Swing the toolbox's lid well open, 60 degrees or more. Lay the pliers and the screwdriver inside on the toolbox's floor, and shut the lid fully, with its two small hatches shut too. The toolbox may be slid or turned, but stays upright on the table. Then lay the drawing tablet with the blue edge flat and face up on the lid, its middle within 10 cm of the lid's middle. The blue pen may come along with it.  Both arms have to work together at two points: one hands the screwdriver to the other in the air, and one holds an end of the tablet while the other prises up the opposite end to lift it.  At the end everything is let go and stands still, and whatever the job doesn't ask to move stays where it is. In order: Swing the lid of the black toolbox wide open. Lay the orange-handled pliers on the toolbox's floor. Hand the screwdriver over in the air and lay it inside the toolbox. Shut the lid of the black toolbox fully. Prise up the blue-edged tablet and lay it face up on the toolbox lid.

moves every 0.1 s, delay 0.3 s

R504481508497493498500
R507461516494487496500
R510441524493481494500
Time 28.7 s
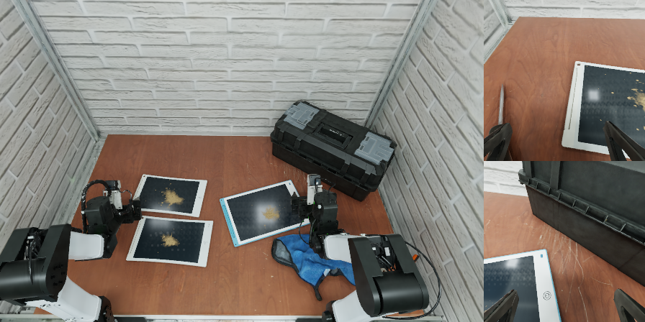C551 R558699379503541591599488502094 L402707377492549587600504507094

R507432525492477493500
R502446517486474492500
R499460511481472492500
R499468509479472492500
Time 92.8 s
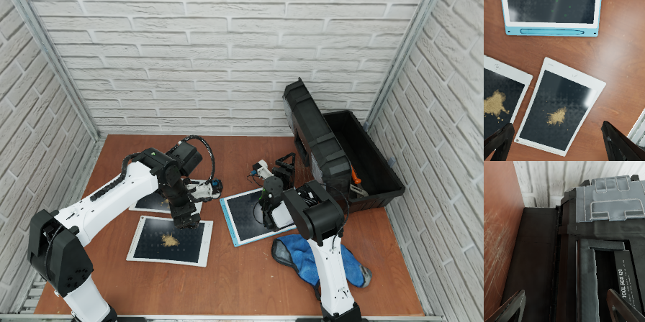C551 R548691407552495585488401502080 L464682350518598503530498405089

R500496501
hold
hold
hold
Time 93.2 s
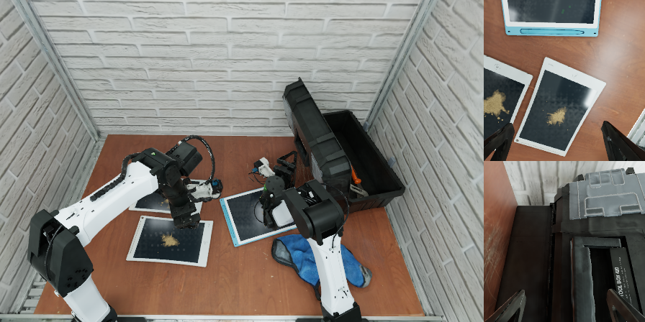C551 R549690408553492584489401498080 L464682350518598503530498405089

R508495510501497494500
R514492517501494488500
R514492517501494488500
R511495517500494489500
R503495516500494491500
R500495517501494493500
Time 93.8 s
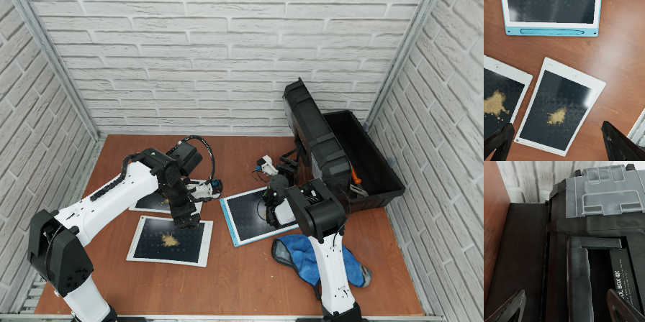C551 R553688410553489584484401497080 L464682350518598503530498405089

R500497515500495494500
R503499512500496495500
R502500510499497495500
R501501509499497496500
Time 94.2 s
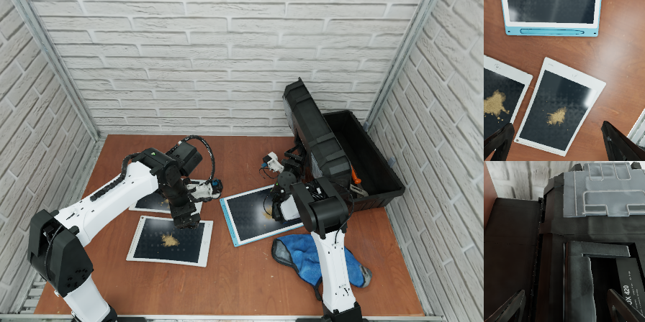C551 R557686415550484585477403495080 L464682350518598503530498405089

R500501509499497496500
R501501509499497496500
R502502508499497496500
R500503506499497497500
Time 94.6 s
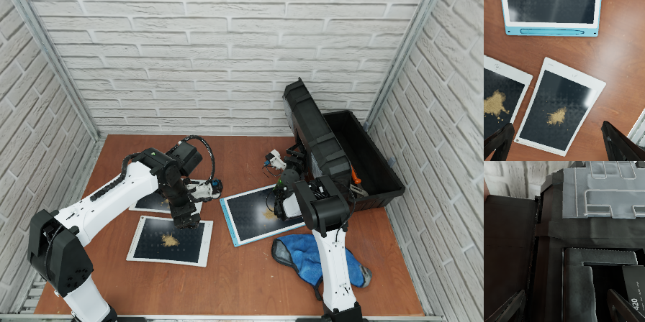C551 R559685417549482585473404495080 L464682350518598503530498405089

R500503504
R500503502
R500503502
R500503502
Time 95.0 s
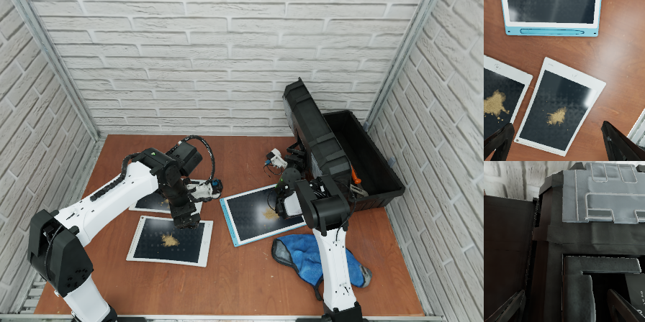C551 R559685419547481586471405495080 L464682350518598503530498405089

R500502502
hold
hold
hold
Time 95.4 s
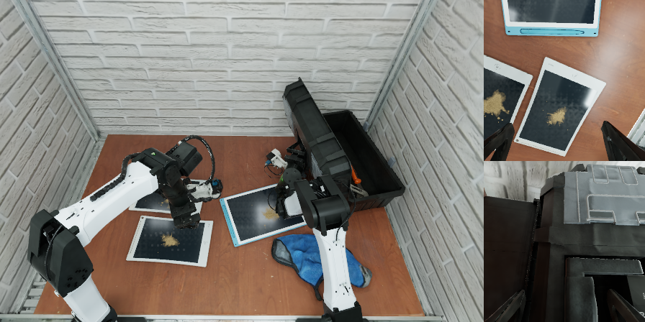C551 R559685420546481586470405495080 L464682350518598503530498405089

hold
R499500500500500500460
R499500500500500500460
R500501499500501500460
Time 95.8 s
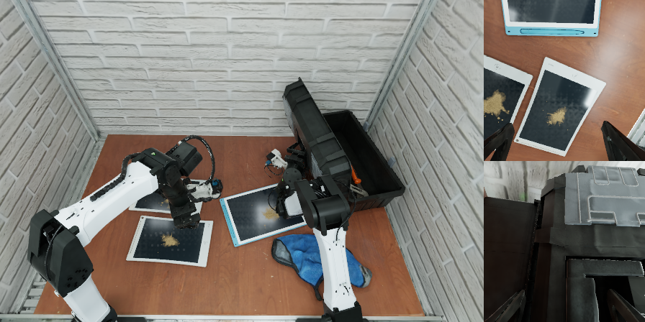C551 R559685420546480587470405494080 L464682350518598503530498405089

R500496499501500500460
R500496499501500500460
R500496499501500500460
R502493499499500508490
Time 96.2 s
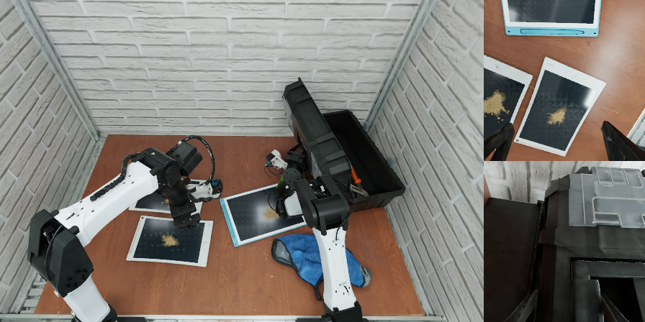C551 R559686420546481587470405495055 L464682350518598503530498405089

R504489500498500516490
R506486500496500524490
R508484500495500529490
R510484500494500530490
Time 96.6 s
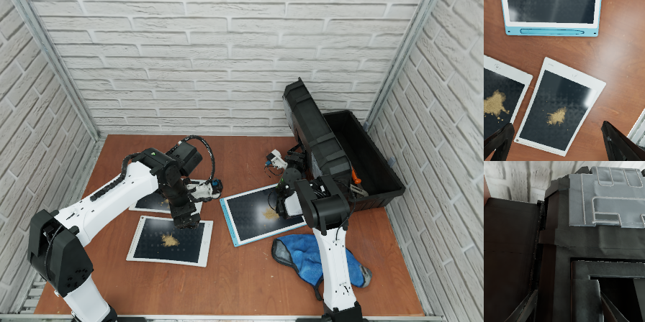C551 R560686420546482587472404496055 L464682350518598503530498405089

R510485500494500531490
R511485500494500531490
R512486501494501531490
R513487501494501531490
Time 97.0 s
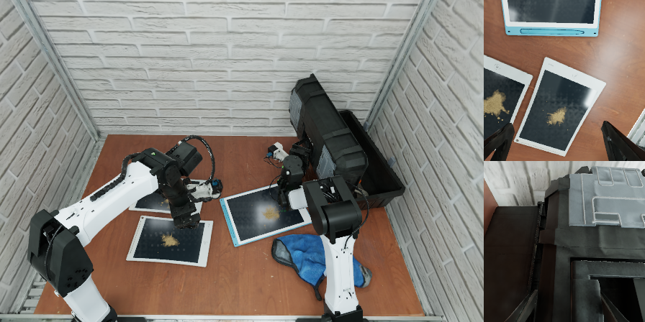C551 R561683421549498587495400501055 L464682350518598503530498405089

R513488501494501531490
R514489499494500531490
R514490499494500531490
R515491498494500531490
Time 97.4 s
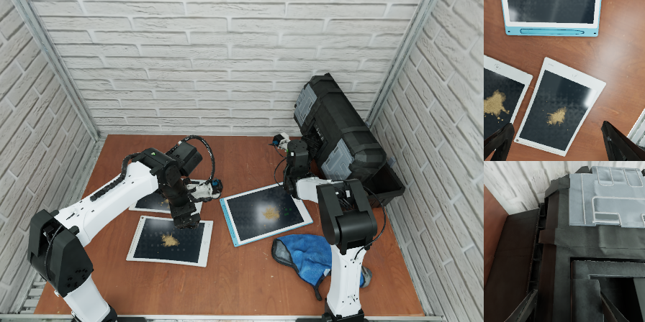C551 R565680422547517586523403506055 L464682350518598503530498405089

R515492498494500531490
R515493498494500531490
R515494497494500531490
R515496497494500531490
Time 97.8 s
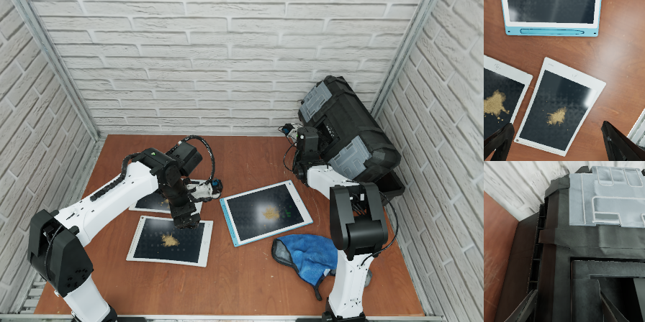C551 R569678423540534585549413512055 L464682350518598503530498405089

R514497497494500530490
R513498497494500529490 L510511501
R512499498494501527490 L519523502
R509499498495501521490 L521526503
